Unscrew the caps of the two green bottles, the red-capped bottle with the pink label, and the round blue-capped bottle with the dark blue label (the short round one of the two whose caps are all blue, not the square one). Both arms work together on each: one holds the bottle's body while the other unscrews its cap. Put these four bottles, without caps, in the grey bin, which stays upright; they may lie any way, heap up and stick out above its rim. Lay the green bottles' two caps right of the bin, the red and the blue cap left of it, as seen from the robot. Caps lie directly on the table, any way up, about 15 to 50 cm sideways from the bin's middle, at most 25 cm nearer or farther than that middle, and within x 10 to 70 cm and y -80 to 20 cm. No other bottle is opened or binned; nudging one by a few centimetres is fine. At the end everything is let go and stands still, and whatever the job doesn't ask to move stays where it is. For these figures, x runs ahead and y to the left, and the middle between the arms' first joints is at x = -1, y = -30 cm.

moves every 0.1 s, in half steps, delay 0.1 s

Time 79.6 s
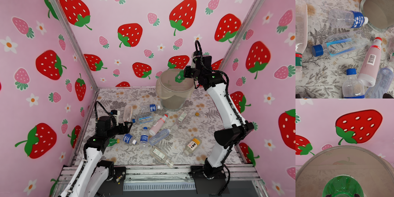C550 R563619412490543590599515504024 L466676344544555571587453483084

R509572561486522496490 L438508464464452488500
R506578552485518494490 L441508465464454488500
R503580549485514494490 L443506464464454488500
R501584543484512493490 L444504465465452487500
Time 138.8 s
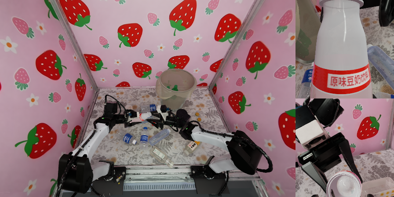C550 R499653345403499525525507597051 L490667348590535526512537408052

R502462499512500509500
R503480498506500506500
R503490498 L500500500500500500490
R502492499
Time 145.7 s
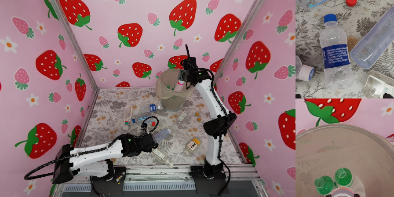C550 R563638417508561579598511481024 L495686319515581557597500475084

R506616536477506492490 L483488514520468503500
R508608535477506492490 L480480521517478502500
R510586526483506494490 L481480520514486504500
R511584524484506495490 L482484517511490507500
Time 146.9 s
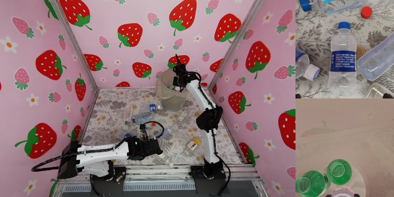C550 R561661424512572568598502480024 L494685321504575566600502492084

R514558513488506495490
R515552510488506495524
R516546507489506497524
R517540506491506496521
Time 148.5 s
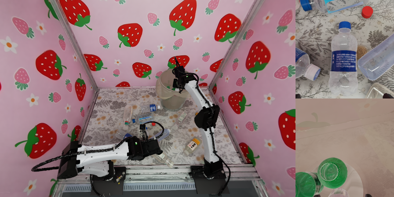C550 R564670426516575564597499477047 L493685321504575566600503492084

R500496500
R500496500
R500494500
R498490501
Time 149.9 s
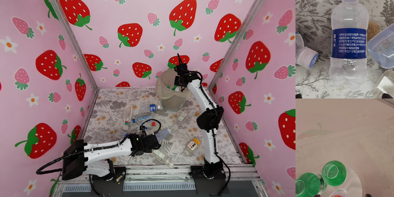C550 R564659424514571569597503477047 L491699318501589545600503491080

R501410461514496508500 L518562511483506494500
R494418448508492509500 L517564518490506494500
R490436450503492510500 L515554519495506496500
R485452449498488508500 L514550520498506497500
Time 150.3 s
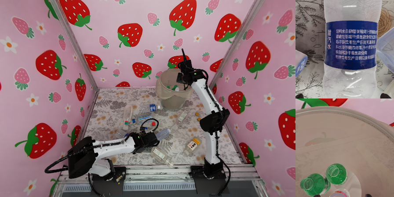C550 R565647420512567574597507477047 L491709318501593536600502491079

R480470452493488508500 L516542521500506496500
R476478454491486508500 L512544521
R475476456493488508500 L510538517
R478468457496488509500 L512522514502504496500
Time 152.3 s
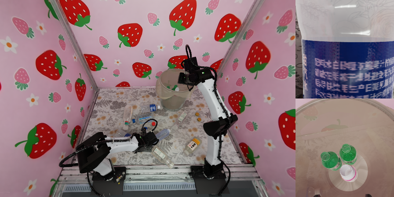C550 R560638406499571571598514488047 L492719322502594535599502489079

R500508504
R500508504
R500508504
R500508504
R500508504
R500508504
R500508504
R500508504
R500508504
R500508504
R500508504
R500508504
R500508504
R499506503
hold
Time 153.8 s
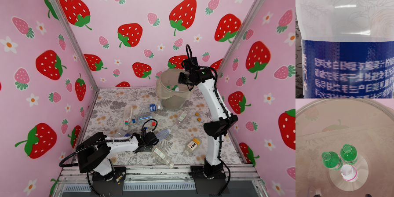C550 R560638406499571570598514488047 L492719322502594535599502489079

hold
hold
L500500500500500500474
L500500500500500500474
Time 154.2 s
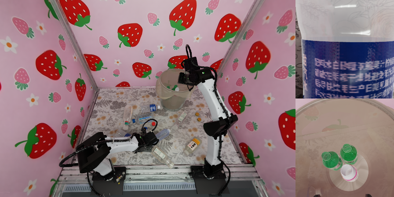C550 R560638406499571570598514488047 L492719322502594535599502489073

L500500500500500500486
hold
hold
hold
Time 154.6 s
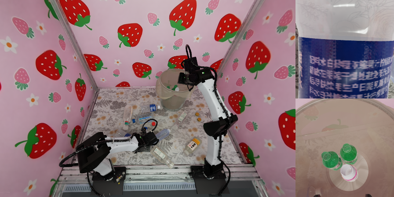C550 R560638406499571570598514487047 L492719322502594535599502489056

R494492481497494502500 L492480493498500504506
R486486460494490506500 L483460487495500507500
R481484446491488508500 L479432484496500509500
R479478434489484509500 L475412480496500509500
R480466428493484511500 L469408478494500510500
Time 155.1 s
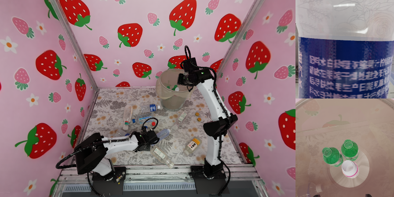C550 R558640404496574567598514490047 L492711322502594534599502489056

R484460427495486512500 L477412483498500508500
R485462426495486512500 L485416486500502504500
R485466428495486512500 L495414491503502501500
R486474443494488510500 L493434492
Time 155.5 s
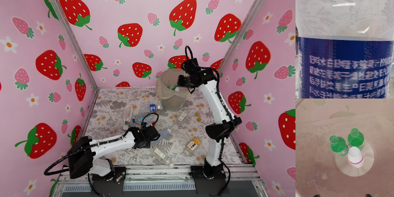C550 R556638397491575565598517494047 L493699322503594535599501488056

R484478435493488511500 L492436493510512497500
R481480426492486514500 L487436489519524496500
R477480410492482514500 L488446491527536494500
R476472405494480517500 L491462496532542496500
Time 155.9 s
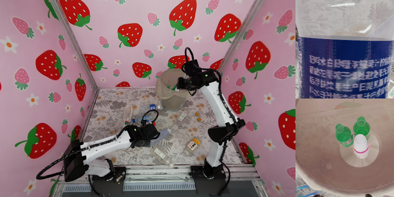C550 R553639390485578560598520498047 L494689321509592538598498482056

R476472408494480517500 L492486502535544496500
R474478414494482517500 L496500505536544498500
R472486415492482518500 L502498508536546495500
R472490415492480518500 L510488510539546492500
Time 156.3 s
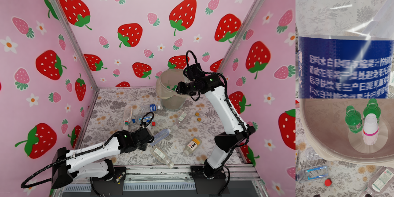C550 R550638379477580556597525504047 L492686320521586547592498462056

R473486416495480519505 L514484513540548489500
R472482417496480521505 L516484512541548488500
R472480417496480521500 L516484512541548488500
R470482418496480521500 L519482510539548487500
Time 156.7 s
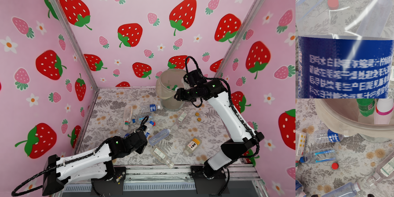C550 R546640367468581549595531510052 L492686320536576554581503442056

R473484419495480519500 L521478509538548486500
R473484419495480519500 L523476508538550486500
R473482419495480519500 L525476504538550486500
R474484418493478520500 L526476501540552485500
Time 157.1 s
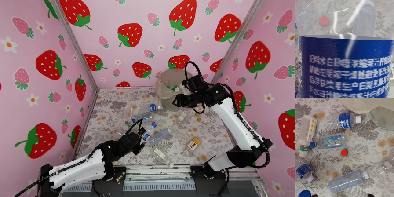C550 R543641356460581542591537516052 L492685321551566556568510427056

R476484417493478520500 L529474498540554485500
R476484417493478520500 L530472497541554484500
R475484415493476520500 L533468493543554483500
R475484415493476520500 L535466492543554483500
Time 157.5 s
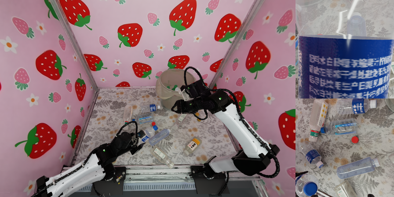C550 R539642346451580535587543522052 L493684321565555553552519417056

R477486414491474521500 L533468488546554483500
R477486414491474521500 L533464488547554482500
R477484414491474521500 L530466488538544486500
R477482414490474519500 L525468488527532487500
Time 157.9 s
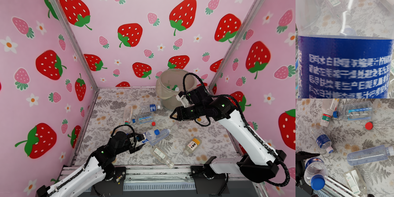C550 R535643335443578525582550529052 L495683321577544547536531412056

R476484417490474519500 L522470490521522488500
R474490418489476520500 L517478493515514489500
R483490438491482517500 L511482496511508491500
R480492449488488516500 L510486497509506492500
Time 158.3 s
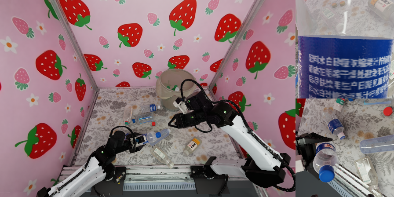C550 R532644324437576515575556535052 L497681320582539542529536411056

R476494458488494516500 L507488496508504493500
R474500457487494514500 L505490497504504495500
R481494467491496512500 L502494499
R484488479491500512500
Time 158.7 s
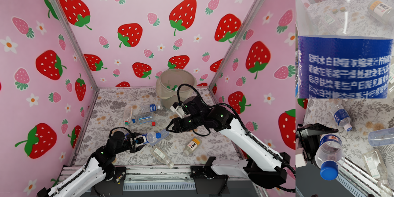C550 R528646319434575508573560533052 L498679320584535542528538412056

R487490485493502511500
R486494483492502509500
R486498483492502509500
R487496485493504508500
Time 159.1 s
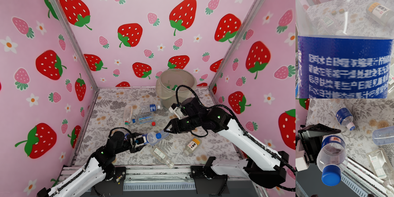C550 R526648318433574507573563529052 L498679319584535541527538412056

R486496487493504508500
R490494490495504507500
R493490492498502508500
R498488492499502507500
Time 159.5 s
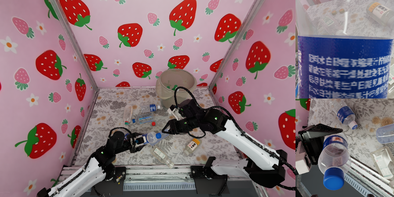C550 R523649317432573506572565524052 L498679319584535541527538412056

R500488491
R501486490
R503486489
R505486488
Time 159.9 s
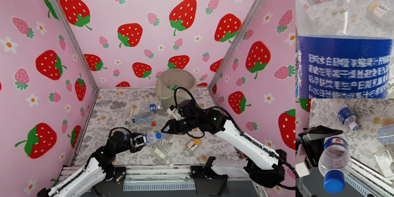C550 R523650318432573507572565522052 L498679319584535541527538412056

R504486491
R503490494
R502496495
R500498496
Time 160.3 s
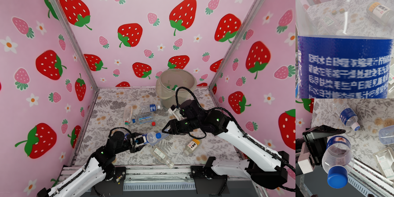C550 R523648317431572508571566523052 L498679319584535541527538412056

hold
hold
hold
R490506494
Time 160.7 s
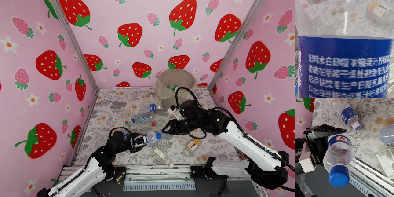C550 R523648317430571507571567523052 L498679319584536541527538412056

R481514490
R464528486
R455536489
R463526500
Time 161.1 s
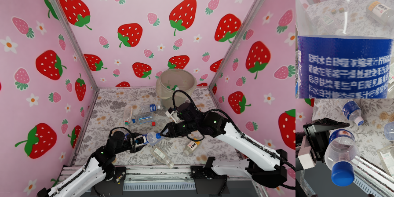C550 R520651312430572503570567525052 L498679319584536541527538412056

R463526512503508501500
R463528521503510501500
R464534518502508499500
R474526515501508497500
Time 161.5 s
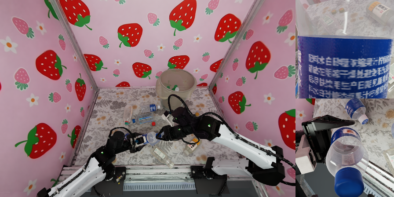C550 R515654311430571503569568525052 L498679319584535541527538412056

R484512516502508499500
R488506516503506498500
R492508514503506498500
R493508513502506496500
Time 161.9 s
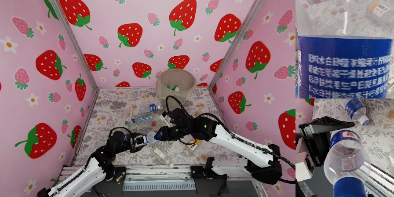C550 R513656311430571504569568525052 L498679319584535541527538412056

R493508513
R495508512
R498504508
R500498504501502502460
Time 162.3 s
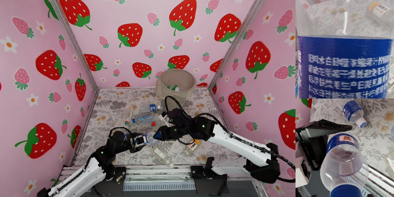C550 R512657313431572506571566524052 L498679319584535541527538412056

R499496503501500502460
R500498500501500502479
R500496500501500502483
R500496500499500503483
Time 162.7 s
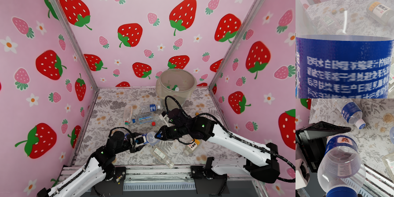C550 R512657313431572507571566524029 L498679319584535541527538412056

R499496498499498503483
R500498500534464499490
R500498500567430497490
R500498500596402494490
R499498498611386493490
R498498497618378493490
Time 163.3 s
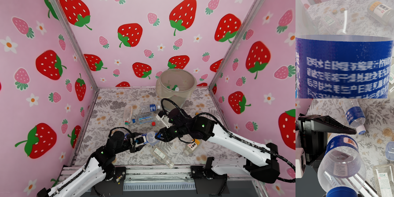C550 R513657314431572507561553559029 L498679320584535542528539412056

R498498497622374493490
R498496497622372493490
R498498497624372492490
R497496495622370493490
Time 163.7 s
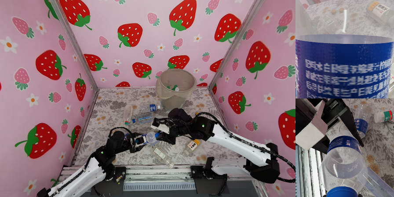C550 R513657315431572507513504599029 L498679319584536541527538412056

R496496493622370493490
R495498491621370491490 L504494502
R495498491621368491490 L504492502
R505492488587402492490 L504492502504500495500
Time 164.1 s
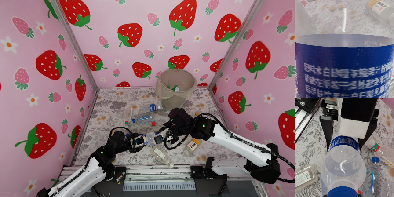C550 R513656316431572507457451575029 L497680319583537541527537411056

R513484486553436496490 L502492503504500495500
R523476484524464498490 L504492502
R533470481510478497490 L503494501
R532480480500486496490
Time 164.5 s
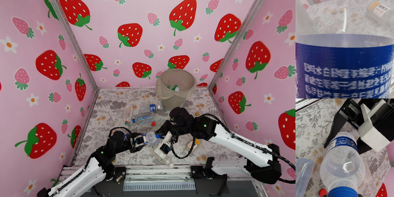C550 R513652316429570507437432539029 L498678320584534542528539412056

R528492480496490493490 L496508498
R521502481494492494490 L495512496
R516504484494494494490 L497514495495500503500
R516504484493496495490 L497514495495500503500
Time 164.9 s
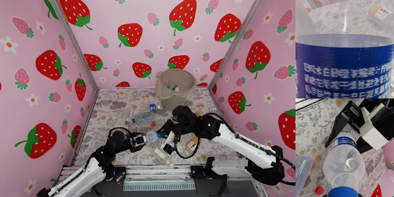C550 R514651316429570506436432536029 L498677320585533542528540413056

R514502485493496495490 L498514497495500503500
R511500487494496497490 L496510498
R507496492 L498510497
R504496495 L498508497
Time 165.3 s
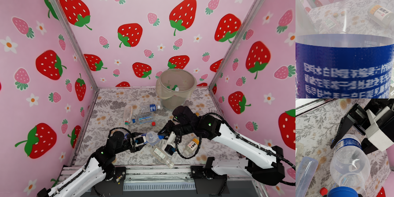C550 R516652314431572503434435537029 L498678320585533542528539412056

R502496499 L499506498
L497504499
hold
hold
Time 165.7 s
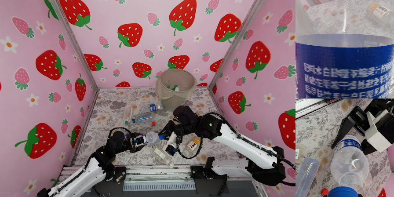C550 R516651313431572502434435537029 L498679319584535541527538412056

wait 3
R504498507497508499490
R510496513492514498490
R521492525484528495490
R530494533475538493490
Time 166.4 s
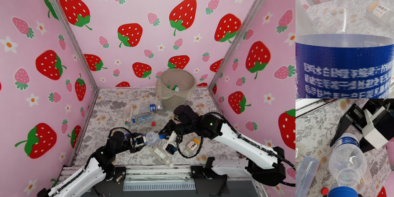C550 R517650315430571504436435540029 L498679319584535541527538412056

R534500536469544490490
R534508536464546488490
R531516535461548488490
R530520533461548488490
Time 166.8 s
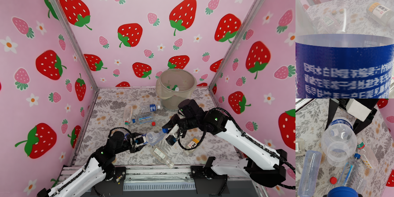C550 R522647321432573510445441559029 L498679319584535541527538412056

R527522531462548489490
R525522532462550489490
R521526534462550489490
R518528536462552489490
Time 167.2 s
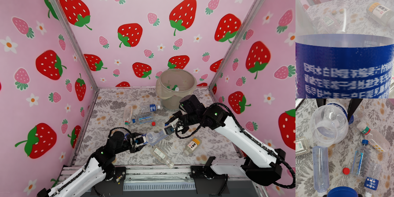C550 R526648327436576512460453579029 L498679319584535541527538412056

R514534538462552489490
R512536537462552489490
R506542538464552488490
R501546538464552488490
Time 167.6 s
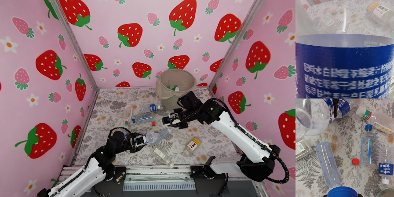C550 R528651333442580514481471594029 L498679319584535541527538412056

R491554537464552488490
R486560540464554488490
R476568539466554489490
R466572542469554490490
